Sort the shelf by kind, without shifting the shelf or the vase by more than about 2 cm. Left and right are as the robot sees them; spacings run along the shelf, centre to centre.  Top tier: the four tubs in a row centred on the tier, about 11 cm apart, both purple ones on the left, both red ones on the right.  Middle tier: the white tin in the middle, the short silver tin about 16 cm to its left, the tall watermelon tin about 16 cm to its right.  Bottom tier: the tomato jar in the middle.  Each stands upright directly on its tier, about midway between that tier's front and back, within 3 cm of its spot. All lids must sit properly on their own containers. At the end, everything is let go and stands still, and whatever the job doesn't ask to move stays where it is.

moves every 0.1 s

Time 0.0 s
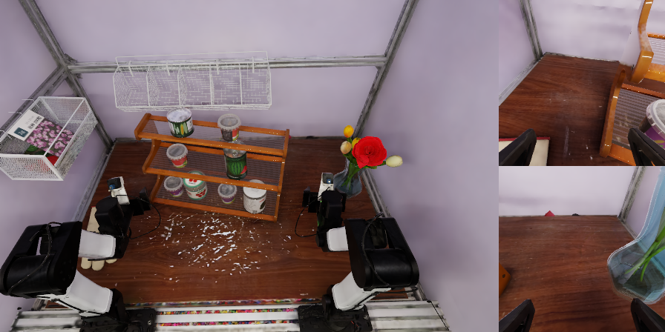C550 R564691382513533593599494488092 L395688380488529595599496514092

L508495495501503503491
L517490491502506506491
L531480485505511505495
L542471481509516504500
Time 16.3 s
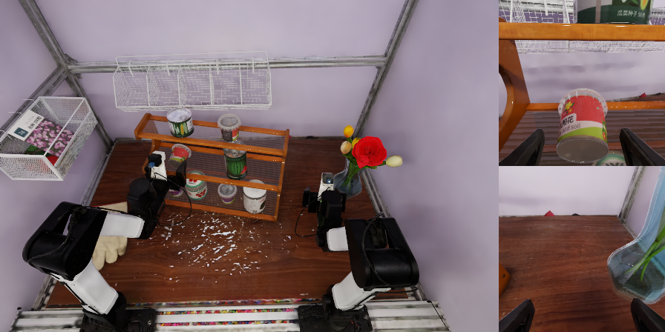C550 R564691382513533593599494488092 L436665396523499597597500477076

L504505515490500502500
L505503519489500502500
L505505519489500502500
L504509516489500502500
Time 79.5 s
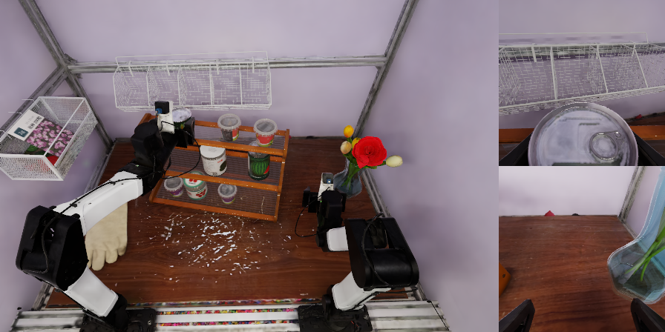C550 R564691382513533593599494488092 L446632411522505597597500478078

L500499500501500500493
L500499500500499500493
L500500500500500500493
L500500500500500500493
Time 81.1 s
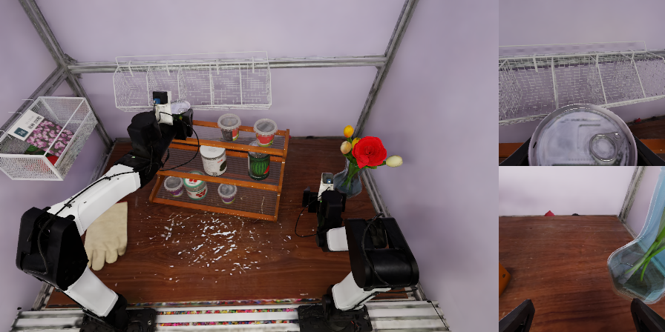C550 R564691382513533593599494488092 L446625412522505597597500478073

L499494496
L499493497
L499493497
L498493497
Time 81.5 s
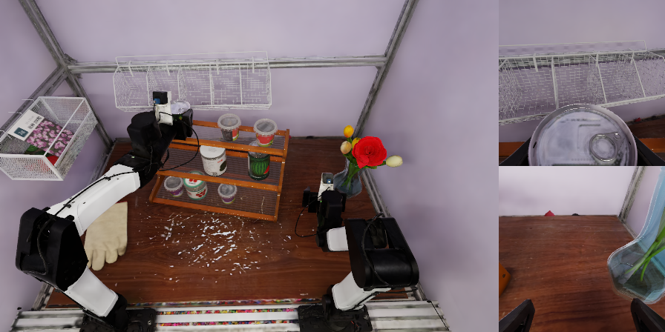C550 R564691382513533593599494488092 L446625412522505597597500478073

L499494498
L499496499
L500499500
hold
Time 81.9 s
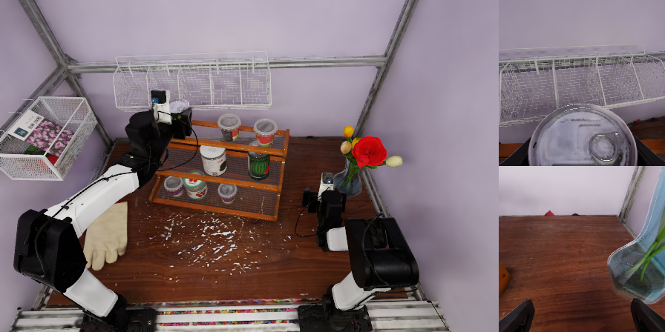C550 R564691382513533593599494488092 L446623411522504597598500478073

hold
L497498494
L494496487
L488495474
L484497464
L486504469
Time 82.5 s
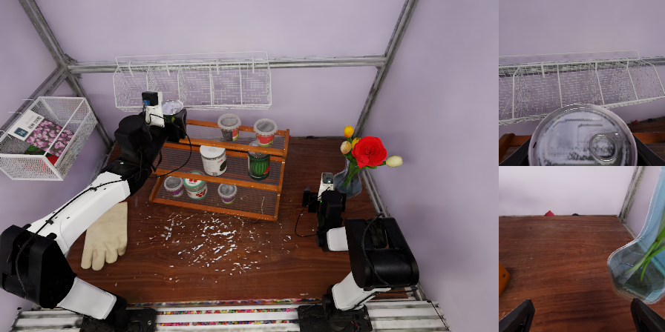C550 R564691382513533593599494488092 L443618402522501598598500478073

L484508470
L483514470496499501500
L483519470495499502500
L483521470495500501500
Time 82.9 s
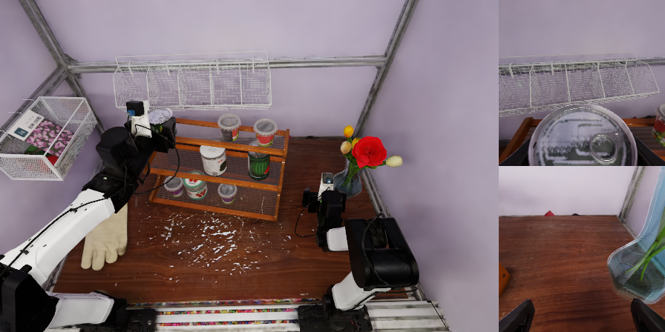C550 R564691382513533593599494488092 L437617391521500598598500479073

L482524471496500501500
L482537475495500501500
L485546480495500501500
L489553490496501501500
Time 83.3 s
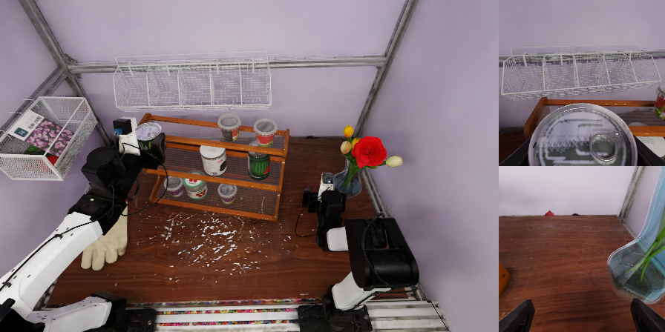C550 R564691382513533593599494488092 L430625382518503598598500482073

L492553498
L494544501500501500500
L496536505
L497528508503501499500
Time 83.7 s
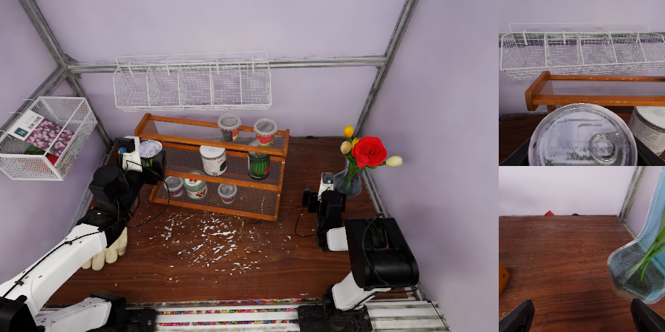C550 R564691382513533593599494488092 L428638381518507598598500482073

L497527511503501499500
L498526510
L500520507
L501516505
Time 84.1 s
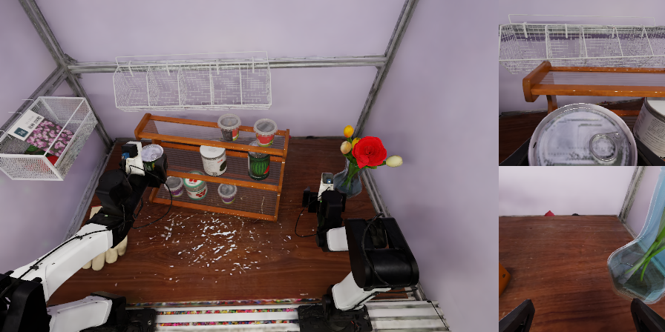C550 R564691382513533593599494488092 L426645384517505598599500483073

L501515503
L500518503
L500521503
L501521503
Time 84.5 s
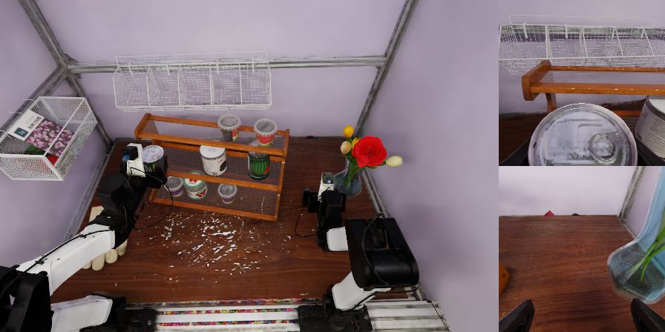C550 R564691382513533593599494488092 L426647384517503598599500483073

L501521503
L501519502
L501517502
L501514501
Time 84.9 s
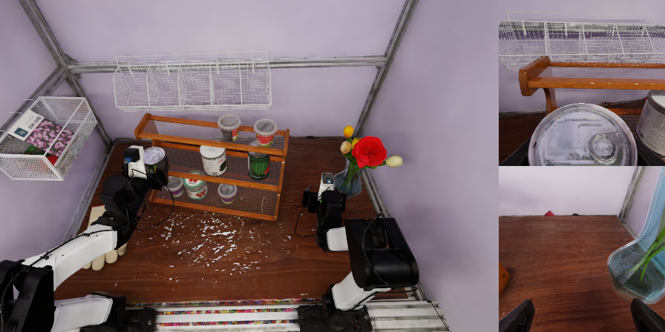C550 R564691382513533593599494488092 L426649385517502598599500483073

L500513501
L500513501
L500514501
L501515501497501501500
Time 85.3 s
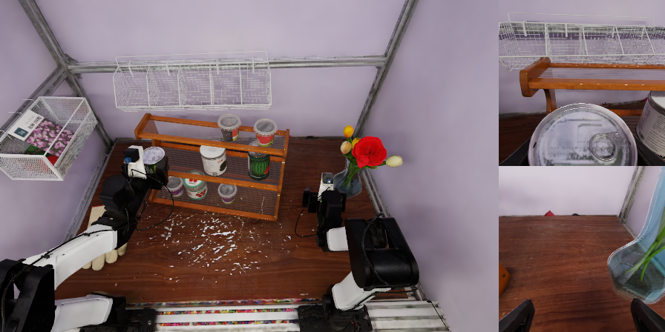C550 R564691382513533593599494488092 L426649385517502598598500483073

L501514501497501501500
L501508500
L500502500
hold
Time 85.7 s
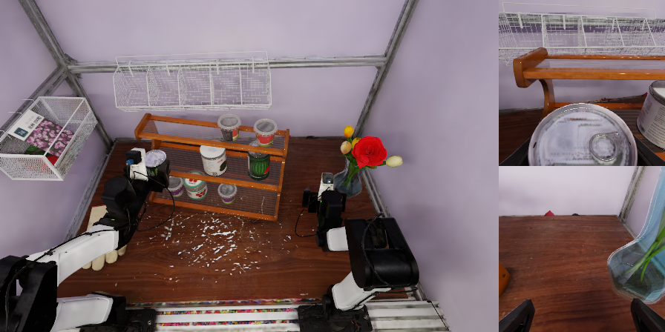C550 R564691382513533593599494488092 L426652385518505598598500482073

hold
hold
L502509508
L504518517
L505520526
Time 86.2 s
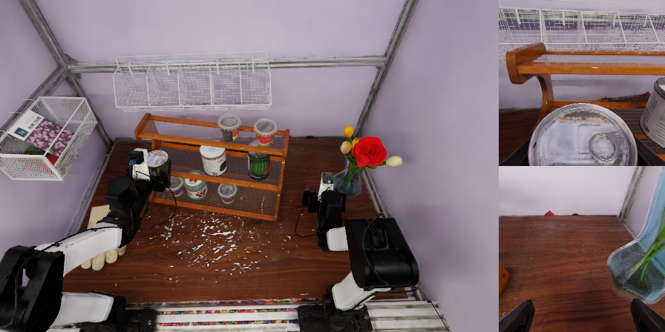C550 R564691382513533593599494488092 L427657388518507598598500482073

L506512529
L507492536505500499500
L508478541508500498500
L506477532507500498500
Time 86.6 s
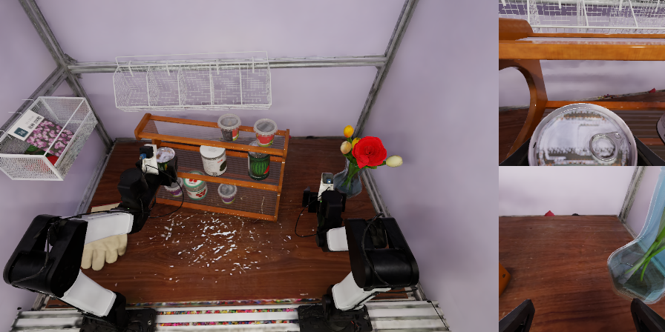C550 R564691382513533593599494488092 L429661398518508598598500482073

L505484527505500499500
L504489523
L505491525
L503493518
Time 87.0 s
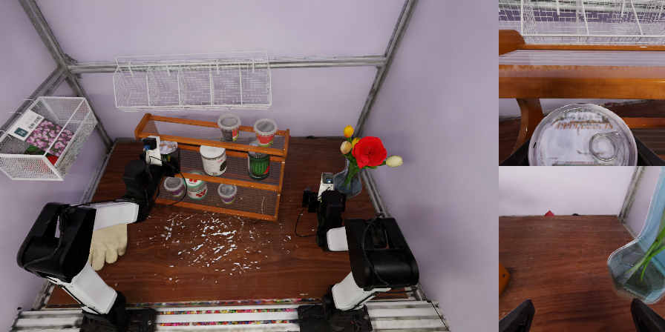C550 R564691382513533593599494488092 L430660405518505598598500482073

L502497510
L501501505
L501504505
L500506504
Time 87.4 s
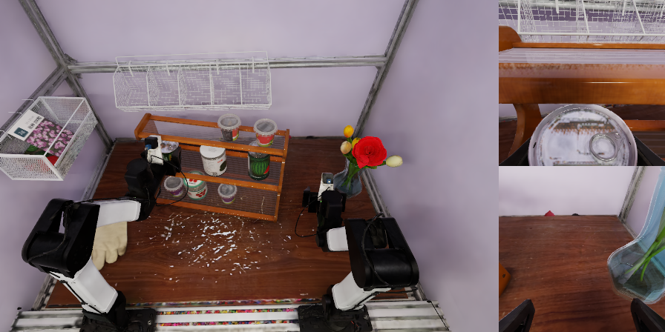C550 R564691382513533593599494488092 L430661407518505598598500482073

L500506503
L500505502
L500507501
L500510500
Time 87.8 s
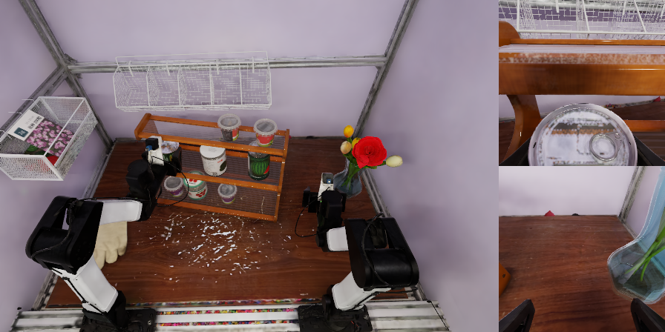C550 R564691382513533593599494488092 L430662407518504598598500482073

L500509500
L500506500
L500503500
L500502500499500500514
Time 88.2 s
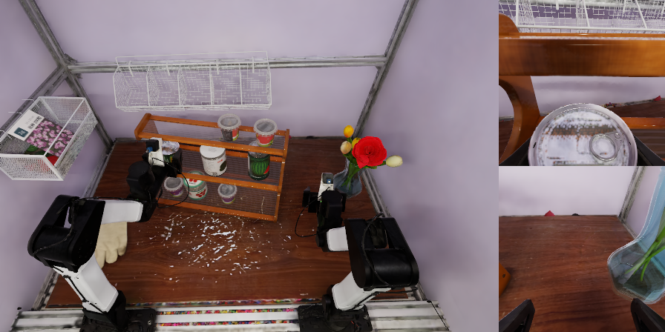C550 R564691382513533593599494488092 L430663407518503598598500482074

L500503500499500500513
L500504500499500500508
L500505500
L500506500
